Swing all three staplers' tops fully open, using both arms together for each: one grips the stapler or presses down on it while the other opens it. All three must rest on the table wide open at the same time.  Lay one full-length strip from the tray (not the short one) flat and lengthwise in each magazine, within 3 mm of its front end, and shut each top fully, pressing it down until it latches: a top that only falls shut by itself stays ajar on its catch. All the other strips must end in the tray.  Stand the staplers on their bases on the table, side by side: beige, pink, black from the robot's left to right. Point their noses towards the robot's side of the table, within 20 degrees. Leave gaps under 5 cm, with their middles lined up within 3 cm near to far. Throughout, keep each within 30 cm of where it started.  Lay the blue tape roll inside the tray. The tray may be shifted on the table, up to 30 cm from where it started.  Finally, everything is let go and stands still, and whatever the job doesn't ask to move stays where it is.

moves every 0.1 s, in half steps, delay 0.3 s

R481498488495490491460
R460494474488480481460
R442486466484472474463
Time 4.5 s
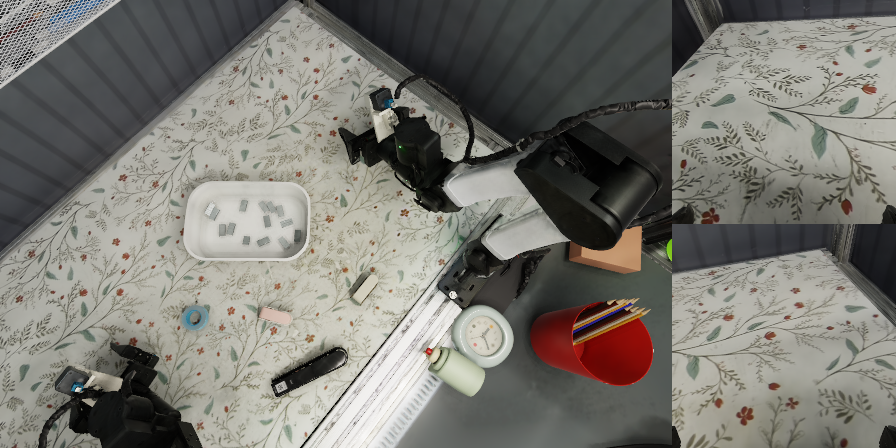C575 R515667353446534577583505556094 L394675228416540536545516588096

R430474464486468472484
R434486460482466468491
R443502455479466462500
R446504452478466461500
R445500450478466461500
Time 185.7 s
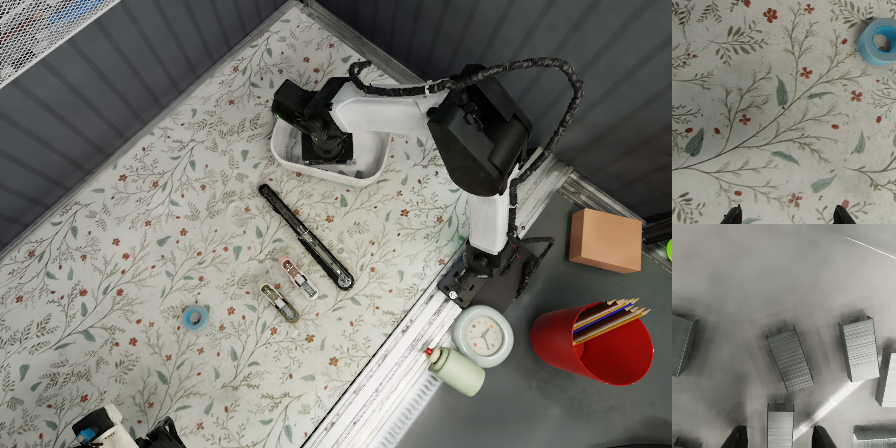C575 R498686339498599517600501503028 L431660208470587539580500560047

hold
hold
R500500500500500500481
R500500500500500500481
R500500500500500500488
hold
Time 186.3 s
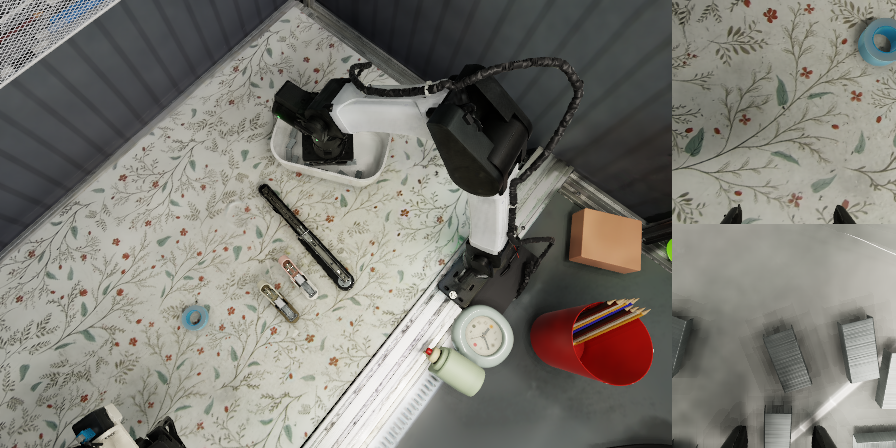C575 R499686339499599517600501503021 L431660208470587539580500560047

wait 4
R501484499
R500466497
R502436496
R499406496
R496384496
R499374490
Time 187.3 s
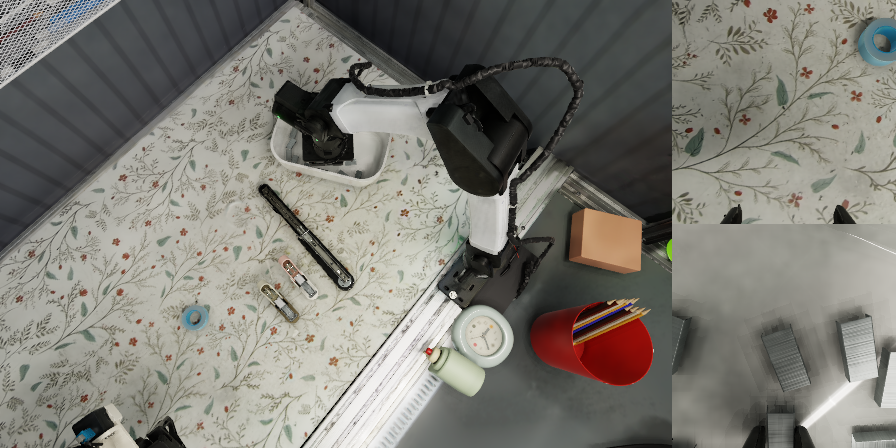C575 R499686338499599517600500504011 L431660208470587539580500560047

R504396486
R508420485
R511448485
R509464489
R503468492
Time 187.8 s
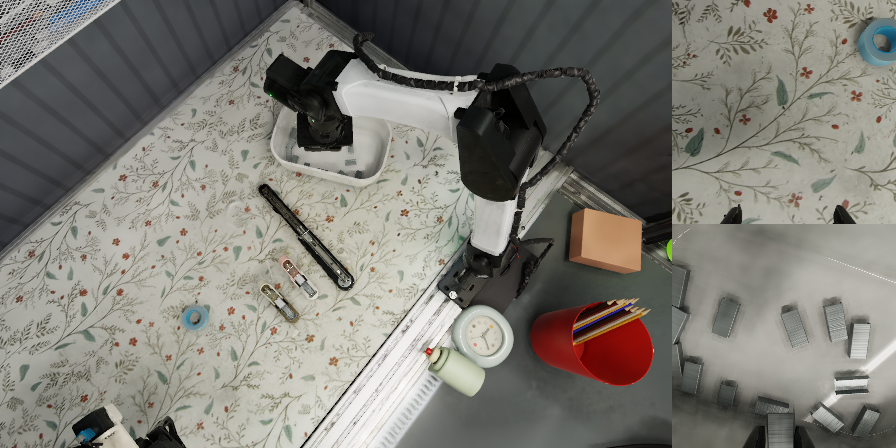C575 R498669339498598518600502504011 L431660208470587539580500560047

R499468496
R496468498503502506500
R496468498503502506500
R494472500503500506500
R496480498
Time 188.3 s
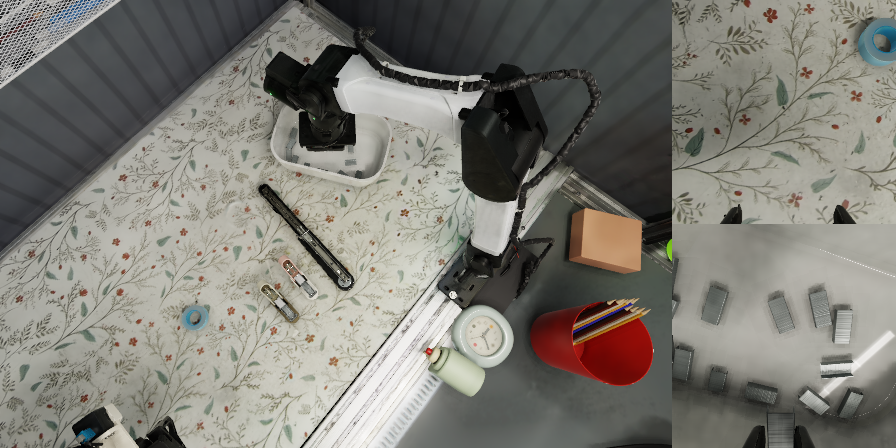C575 R499668337501599516600499503011 L431660208470587539580500560047

R499492499
hold
hold
hold
hold
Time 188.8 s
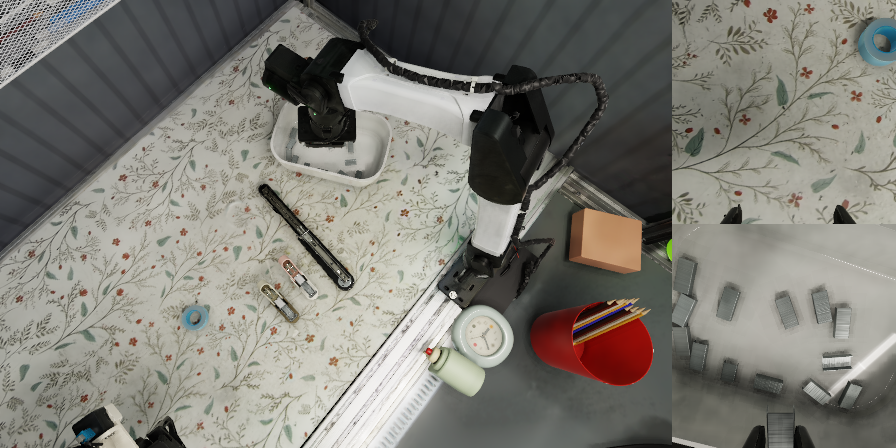C575 R499664337498598517600501503011 L431660208470587539580500560047

hold
R493502471503492500500
R486504443504484499500
R483504421506480497500
R483504416509478498500
R486506424510480499500
R488506430511482498500
R487506431511482498500
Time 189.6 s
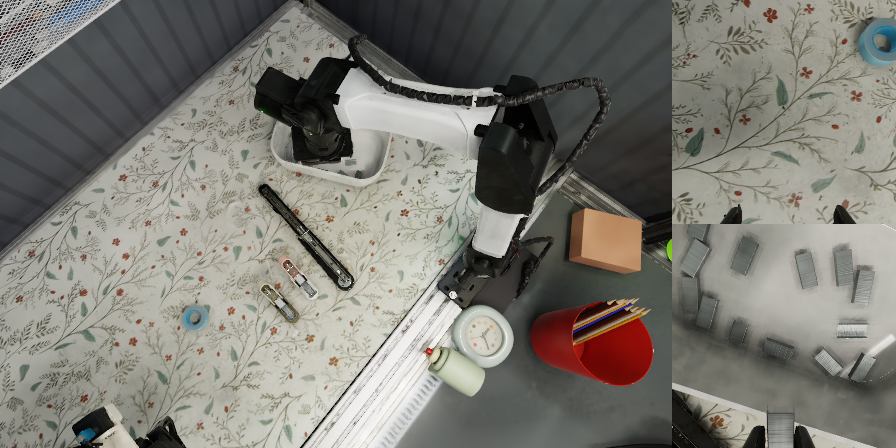C575 R495664325496599517599501515011 L431660208470587539580500560047

R487506431513482499500
R488508433514482498500
R489506431514482498500
R488506433514482498500
R488506436513482499500
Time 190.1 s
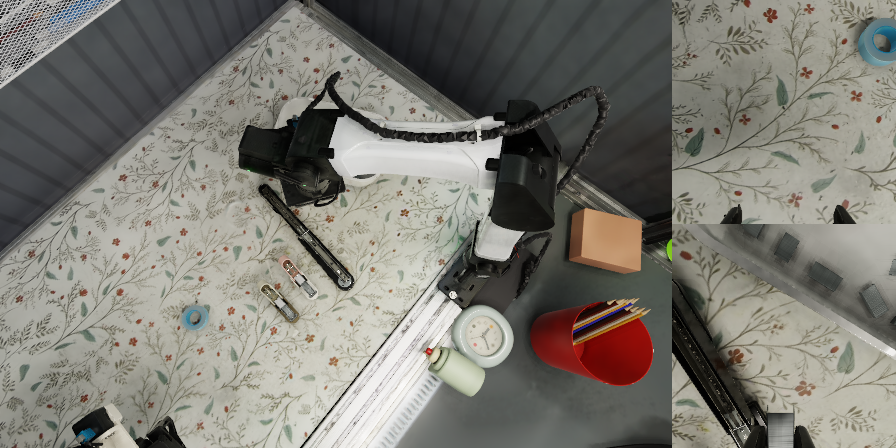C575 R492664309494598519595500530011 L431660208470587539580500560047

R489508434514482498500
R488508433514482498500
R486508434514484498500
R482508435513482496500
R476510435514482498500
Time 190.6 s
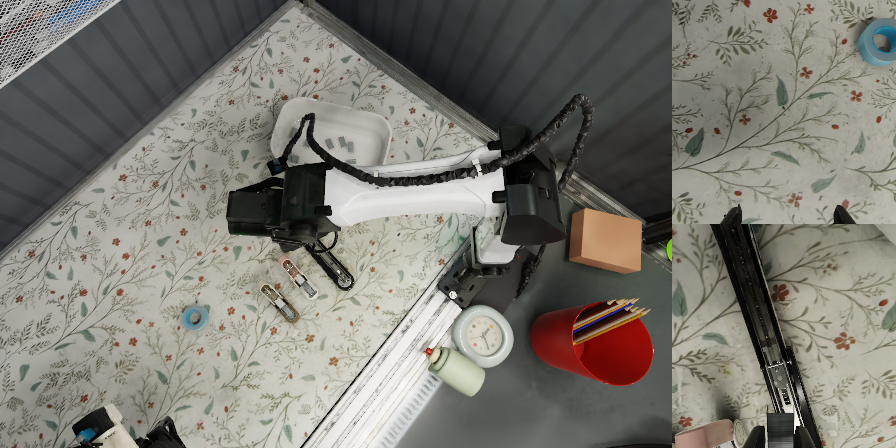C575 R488663290490597522588499547011 L431660208470587539580500560047

R476514435514482495500
R481520434516482494500
R481518437516482494500
R483518442516484494500
R489516467514490495500
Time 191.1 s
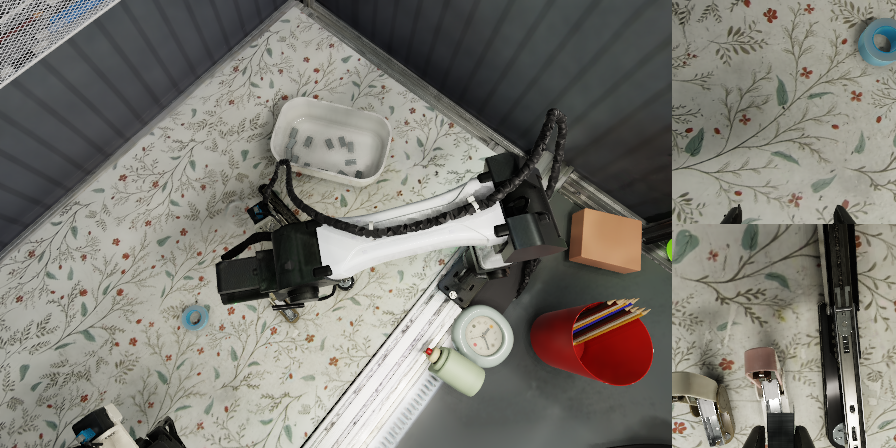C575 R483662272484596523580499560011 L431660208470587539580500560047

R491526478514494495500
R494534487514496495500
R489538485513496496500
R488536484512496495500
R486530488510496499500
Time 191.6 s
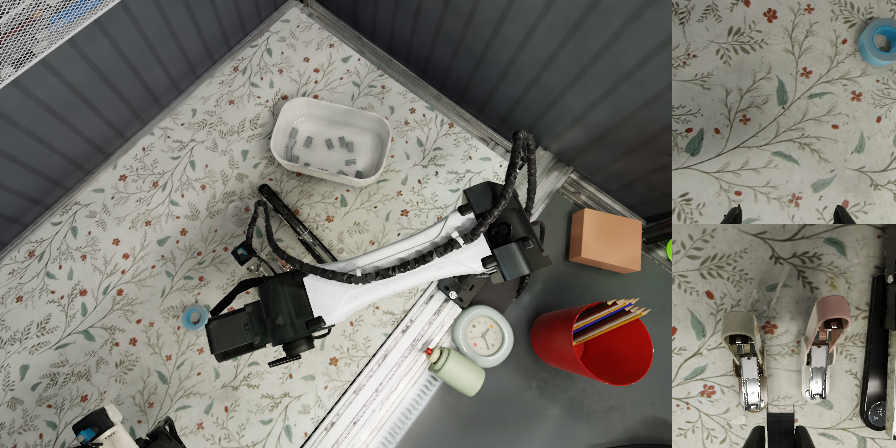C575 R481664261483595524574496568011 L431660208470587539580500560047

R486524496510498499500
R489526502508500500500
R488532505510500499500
R488536505510500499500
R490540504510500499500
